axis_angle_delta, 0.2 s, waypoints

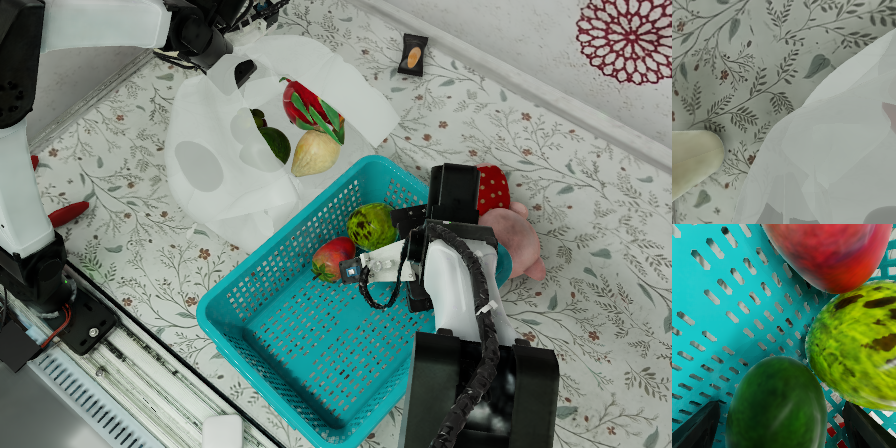R 357 -74 41, 26 31 -91, 59 69 41, 90. L 446 352 66, 46 19 -87, -12 -95 -27, 3. Camera 7 -204 795, 38 30 -88, 62 -79 0

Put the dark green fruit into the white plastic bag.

right position: 0.0 0.0 0.0; rotation: 0.53 -0.84 0.06 0.1; gripper: 8.7
left position: 0.0 0.0 0.0; rotation: 0.92 0.33 -0.20 0.1; gripper: 0.0
